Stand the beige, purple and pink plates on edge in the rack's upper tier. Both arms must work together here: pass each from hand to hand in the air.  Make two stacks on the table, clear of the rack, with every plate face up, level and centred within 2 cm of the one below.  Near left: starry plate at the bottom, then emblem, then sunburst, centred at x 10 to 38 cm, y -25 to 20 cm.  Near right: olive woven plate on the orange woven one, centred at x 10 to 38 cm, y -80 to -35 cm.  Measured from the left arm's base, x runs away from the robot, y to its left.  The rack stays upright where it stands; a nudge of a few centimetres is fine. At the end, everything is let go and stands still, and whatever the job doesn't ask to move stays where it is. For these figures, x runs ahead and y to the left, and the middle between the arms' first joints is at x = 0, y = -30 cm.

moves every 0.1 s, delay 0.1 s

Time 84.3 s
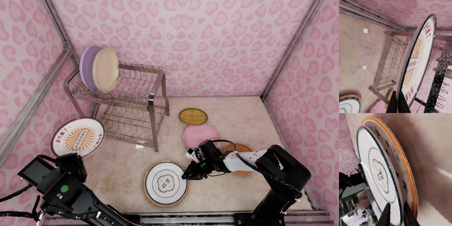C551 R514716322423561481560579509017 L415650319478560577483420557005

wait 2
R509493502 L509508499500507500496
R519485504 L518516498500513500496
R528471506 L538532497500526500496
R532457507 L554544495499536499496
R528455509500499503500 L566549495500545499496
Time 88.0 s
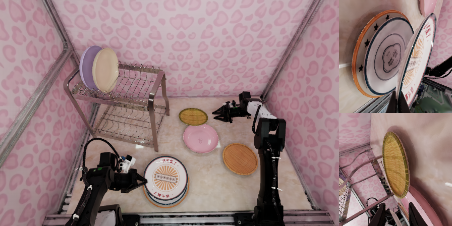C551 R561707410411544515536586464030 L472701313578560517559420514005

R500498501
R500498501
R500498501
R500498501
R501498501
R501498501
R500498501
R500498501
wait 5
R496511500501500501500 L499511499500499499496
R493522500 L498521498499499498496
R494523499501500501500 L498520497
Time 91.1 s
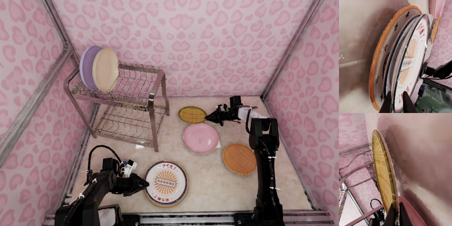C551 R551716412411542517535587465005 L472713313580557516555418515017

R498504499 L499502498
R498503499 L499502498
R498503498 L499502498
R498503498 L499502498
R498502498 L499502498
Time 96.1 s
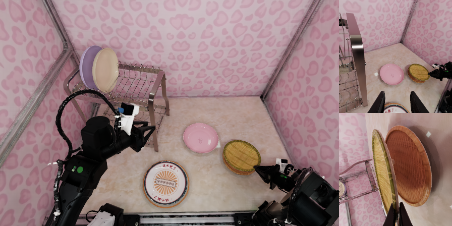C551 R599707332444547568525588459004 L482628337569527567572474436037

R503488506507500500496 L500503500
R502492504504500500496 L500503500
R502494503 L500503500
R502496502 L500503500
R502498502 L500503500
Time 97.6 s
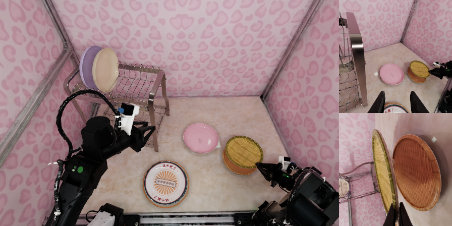C551 R601705335445542572525591466004 L482628337569527567572474436037

R496525494
R498523495
R498523495
R497520495
R497517495
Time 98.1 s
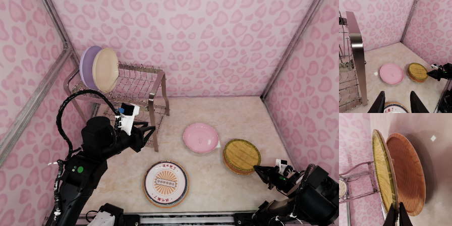C551 R600712334445542572524591465004 L482628337569527567572474436037

R497516496
R497516496
R497514495
R496509496499500500514
R495504496499500500514
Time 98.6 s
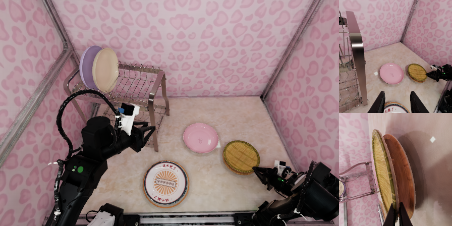C551 R601715334445542572525591466005 L482628337569528567572474436037

R494503496499500501511
R493504495
R493505494
R494506494497500501500
R494506494497500501500
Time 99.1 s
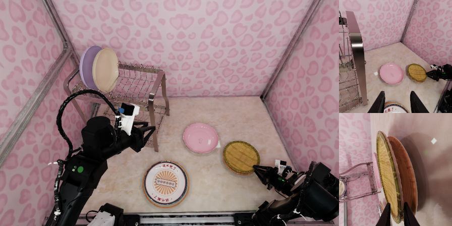C551 R601715335446541573525591468016 L482628337569528567572474436037

R493507494497499501500
R494506494497499501500
R497505496
R498504497
R498504497
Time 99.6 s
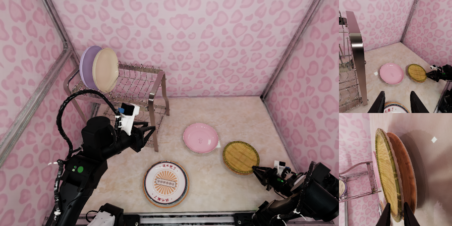C551 R600715334445541573524591467016 L482628337569528567572474436037

R498504498
R499504498
R500503499
R500502499
hold
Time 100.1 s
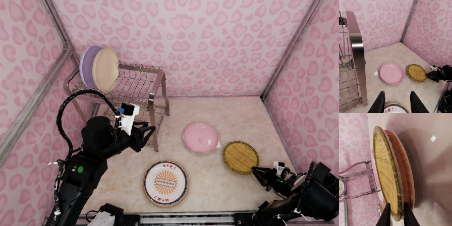C551 R599716333444542572524591466016 L482628337569528567572474436037

hold
hold
R507495492
R514490483
R519479477
R517471473
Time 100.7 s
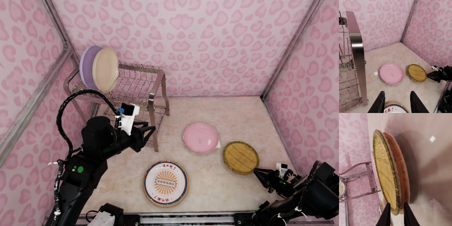C551 R603715331446542573524591465016 L482628337569528567572474436037

R501463479499493499500
R489459486496490500500
R471457502491481497505
R462457515486474493505
R453463529481469490507
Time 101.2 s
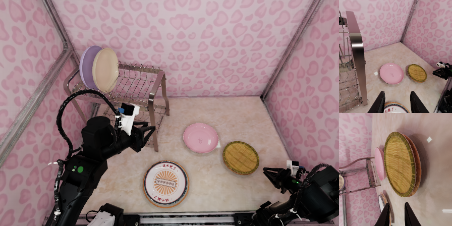C551 R605701328442548566536588468020 L482628337569528567572474436037

R453470536476470488500
R457483547477475486500
R462492556480480483500
R469505564484485482500
R473511570490488480500
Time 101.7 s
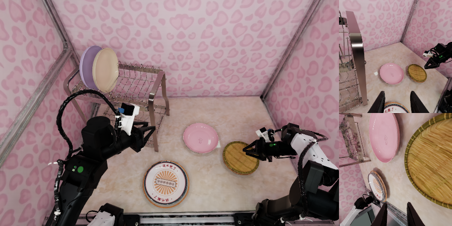C551 R583691346431569521566572478025 L482628337569528567572474436037

R477514573496490479500
R478515573499490480500
R482518561500492483500
R486523548500494486500
R493527524499498490500
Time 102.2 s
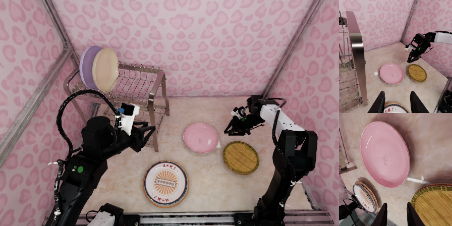C551 R570697374445583504583555491025 L482628337569528567572474436037

R497529512499501493500
R500519507500502496500
R501512507501502497500
R501506507
R500504506
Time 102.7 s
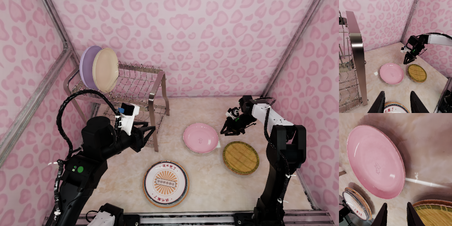C551 R569704377450587502586550492025 L482628337569528567572474436037

R500504505
R500504505
R499504504
R499503503
R500501502
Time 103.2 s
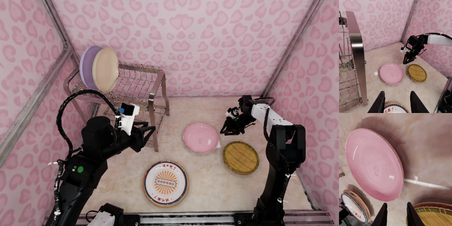C551 R569705378451587503587549492025 L482628337569528567572474436037

hold
hold
hold
R497511499501500502500
R495522498
R495521497
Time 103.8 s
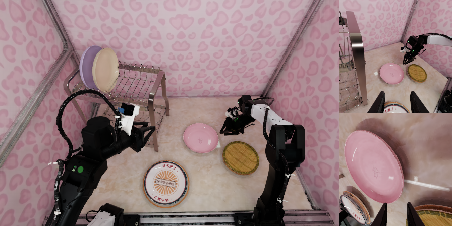C551 R569707378451587503587549492025 L482628337569528567572474436037

R491519500
R489516504503500503500
R489514503502500503500
R489515501
R490512502
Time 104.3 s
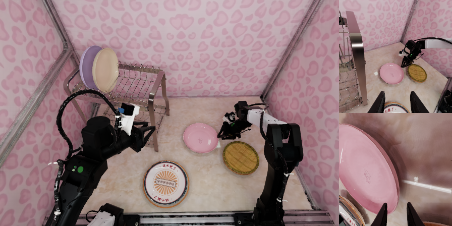C551 R567715377451587503587549492025 L482628337569528567572474436037

R490510501
R490508500
R491508500
R491508499
R492508499
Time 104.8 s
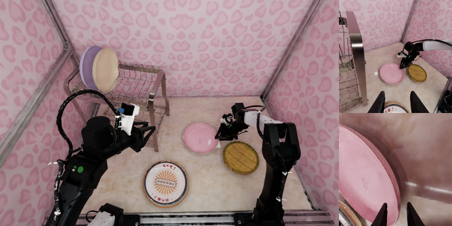C551 R564719378451587504587549492025 L482628337569528567572474436037

R492508499
R493505499500500502474
R495503498500500502474
R496502498499500502491
R497500498
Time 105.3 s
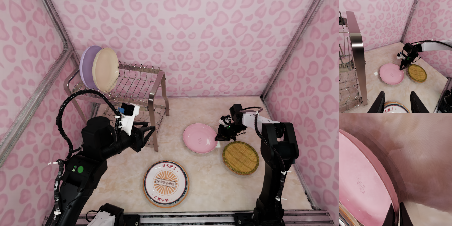C551 R563721378451587504587549491005 L482628337569528567572474436037

R497500498
R497500499
R497500499
R497500498
R497500499
R498500499
hold
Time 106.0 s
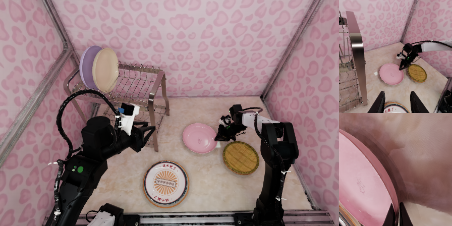C551 R562722378450587503586550491005 L482628337569528567572474436037

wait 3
R500487499
R500475499500499499496
R500452501501499498496
R501431503502500496496
R499414501507500496496
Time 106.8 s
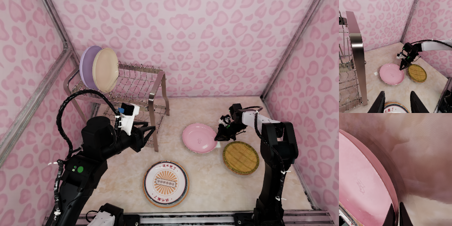C551 R562718377450587500586550490005 L482628337569528567572474436037

R498407493511500495496
R491408479520499495496
R484413471527499495496
R479418466534499495496
R478420470539500496496
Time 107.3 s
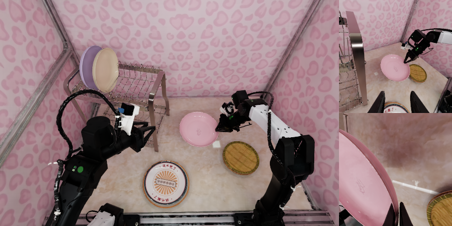C551 R556687371452587515588548503005 L482628337569528567572474436037

R479421479543502497495
R480420484546503498495
R480418487547504499496
R480415487548505500496
R482413489547506501496
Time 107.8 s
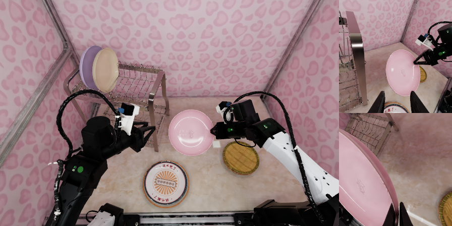C551 R542662354451573548587537532005 L482628337569528567572474436037

R484412489547508502496
R492422495541509504496
R499432500535510504495
R508448509525511505496
R512459512518511505495
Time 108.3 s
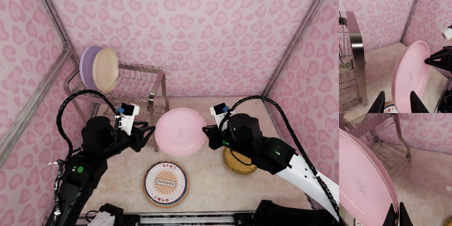C551 R531642344447548570584520550005 L482628337569528567572474436037

R513467511514510505496
R511469508512508506496
R510470507511507506496
R509471506510506506495
R508473505509505506496
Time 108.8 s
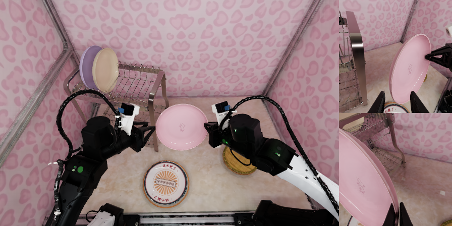C551 R533639346452543576587516546005 L482628337569528567572474436037

R505479503507503505496
R502486502504502504496
R500493502
R499498501
hold
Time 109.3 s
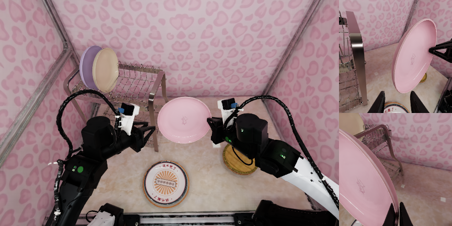C551 R535633347453535581588516544005 L482628337569528567572474436037

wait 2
L505504507
L511508513500502500500
L518511520
R500502500 L520514523501502499500
R500502499 L516514519
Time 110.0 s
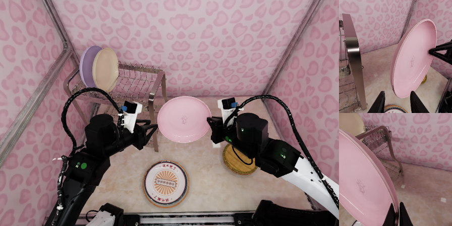C551 R534632348453534581588517544005 L485629340571527566571474434037

R500502499 L513512516
R500502499 L512504512
R500502500 L513504512
R500502500 L511508512
L509509511
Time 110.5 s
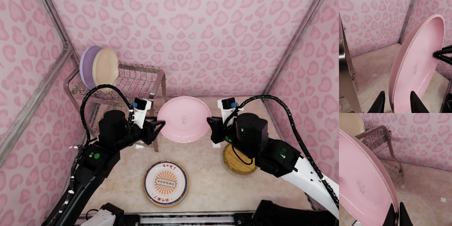C551 R534632348453535581588517544005 L491632346572526565570474433037

L508509509
L508509508
L508510508
L508510508
L506510506498499501462
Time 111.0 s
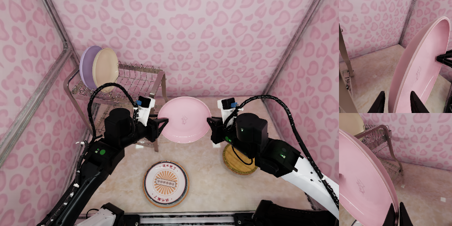C551 R534632348453535581588516544005 L493632349571526565570474433037

L504509504499500501462
L502507502499500500484
L504506499499502499492
L504506499499502499492
L505506499499502499492
L504505499
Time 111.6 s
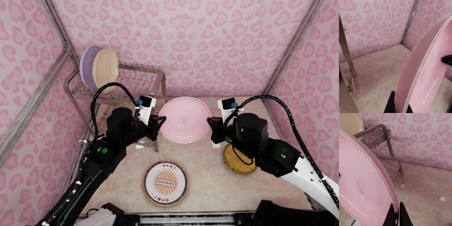C551 R535633348454535581589516544005 L493633350570527567572475435009

L504504499
R499498500 L503503499
R498498500 L503502499
R498498500 L502502499
R498498500 L502502499
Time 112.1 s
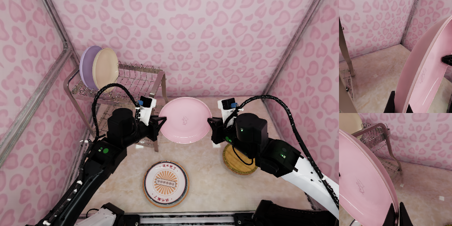C551 R535633348454536581589516543005 L494634350570526566571474435009

R498498500 L502501499
R498498500 L502501499
R498498500 L502501499
R498498500 L502501499
R498498500 L502501499
R498498500500499501526 L501501498
R498498500500499501526 L501501498
R498499499500499500518
R503505499499501497500 L495499502
R505506499499501496500 L494497503501497501492
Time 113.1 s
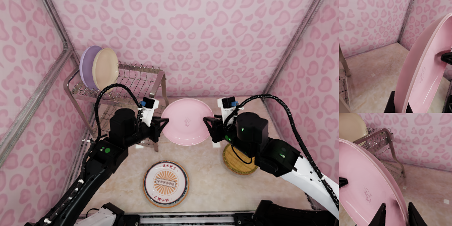C551 R533631348451533581587519545029 L496635349573527563569473433008

R505506499499501496500 L494498503501497501492
R504506499499501497500 L495497502501497501492
R504506499498501497500 L496496502
R503505498499501497500 L496495502
R503504499 L497494501
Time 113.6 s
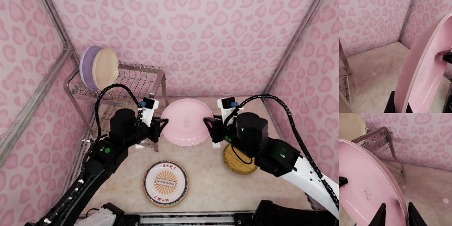C551 R534632348451534581587518545029 L495636349572528564570473434008

R503501500 L498494500
R502500500 L498494500
R502499500 L499494500
R502499500 L499494500
L500495500
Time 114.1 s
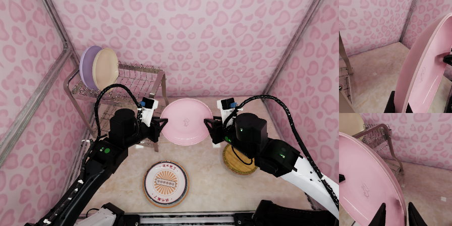C551 R534633347453535581588517544029 L495636350571528565571473434008

L500496500
L500497500
hold
hold
hold
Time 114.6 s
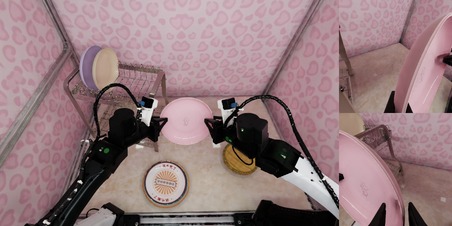C551 R534632347453535581588517544029 L495635350571527565571474434008

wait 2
R505497491
R511493481
R520489472
R528488469
R542494479498502499500 L493491498501496500492
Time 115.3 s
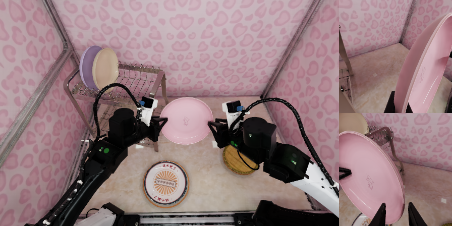C551 R538629341451533581587516546029 L495635350571527565571474434008

R552499489497503498500 L486482496502493501492
R562515503496508496500 L471463492503485503492
R564529510495509493500 L459451488504479505492
R560543516493509491505 L450446487504474506492
R557548519493508490505 L446451487502471508492
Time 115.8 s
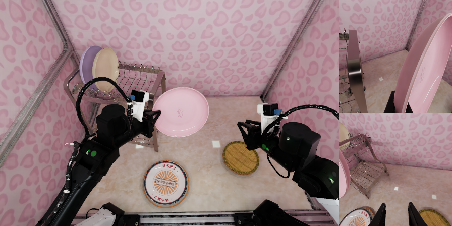C551 R565629340467532589594515530030 L487618347561521576579479442008

R552548521493507491505 L444461491499469510492
R552543521495506492500 L443469494498467511492
R551534522498506492500 L437478502497462513492
R552530525500506492500 L432483506497459514492
R541524523501503493500 L427493514499455514492
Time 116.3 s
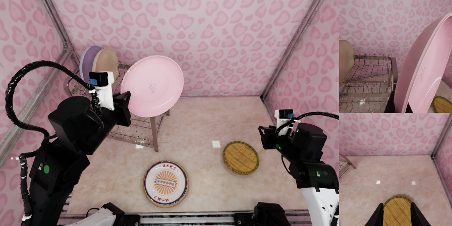C551 R594648348493545589600506505035 L465591341527512595596488474008

R532518520502502495500 L425501519500453514492
R514506514503499497500 L427515530500452514492
R504498508504497498500 L431517536503453513492
R499495505504497499500 L445517547503461511492
R499498504502497500500 L457513554503469509492
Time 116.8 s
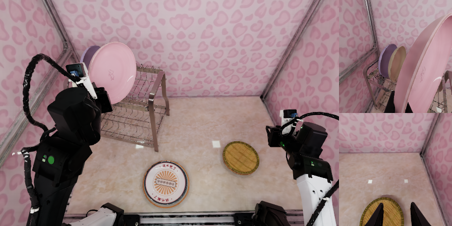C551 R604655354500546589600500500035 L438591349470509595595503530008

R499500503 L474506560503480506492
R499501502 L487508562501488504492
R500502502 L498512560499495503492
R500503502 L502513556497498502492
R500503501 L504517545497499502492
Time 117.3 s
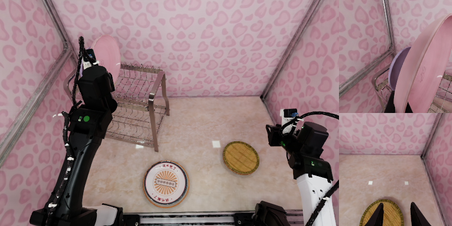C551 R604654354498544590600500502035 L429597373449508586586512550008

L506521538496500501492
L507526531495500501492
L507527528494500501492
L505520520496500501492
L504513512
